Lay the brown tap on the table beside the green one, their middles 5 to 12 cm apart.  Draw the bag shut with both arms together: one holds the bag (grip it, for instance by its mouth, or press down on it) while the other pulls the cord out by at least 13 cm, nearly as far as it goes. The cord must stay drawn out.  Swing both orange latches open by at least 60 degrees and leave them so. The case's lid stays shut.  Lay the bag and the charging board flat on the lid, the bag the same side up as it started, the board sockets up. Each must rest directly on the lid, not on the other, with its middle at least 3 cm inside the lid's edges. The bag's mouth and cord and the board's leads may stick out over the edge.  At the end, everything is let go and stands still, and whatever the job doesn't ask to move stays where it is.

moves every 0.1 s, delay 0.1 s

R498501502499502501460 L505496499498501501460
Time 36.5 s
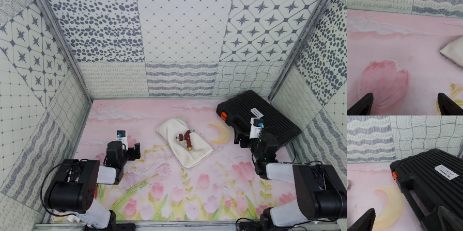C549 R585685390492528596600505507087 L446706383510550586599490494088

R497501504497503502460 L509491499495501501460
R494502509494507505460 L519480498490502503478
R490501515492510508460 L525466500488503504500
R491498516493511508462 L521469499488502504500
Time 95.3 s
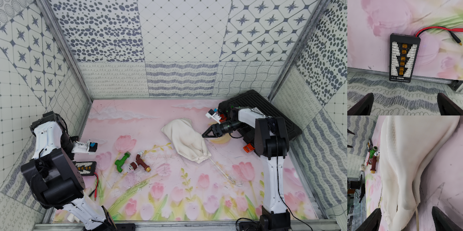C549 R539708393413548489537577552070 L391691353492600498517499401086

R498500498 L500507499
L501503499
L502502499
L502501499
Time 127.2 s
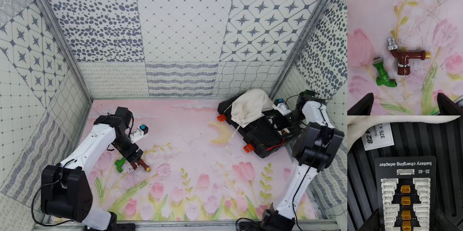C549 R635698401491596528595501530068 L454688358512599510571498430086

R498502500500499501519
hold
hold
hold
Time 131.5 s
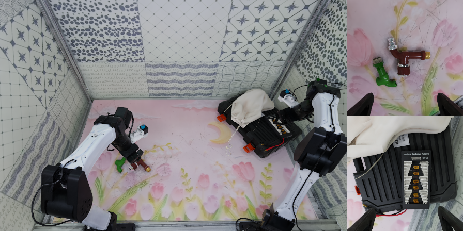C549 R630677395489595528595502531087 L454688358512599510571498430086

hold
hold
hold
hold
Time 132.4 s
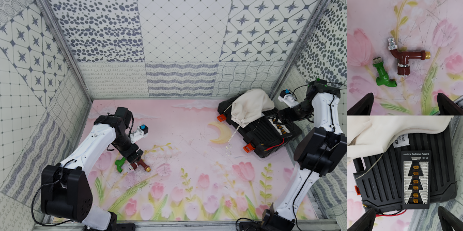C549 R630677395489595528595502531087 L454688358512599510571498430086

done
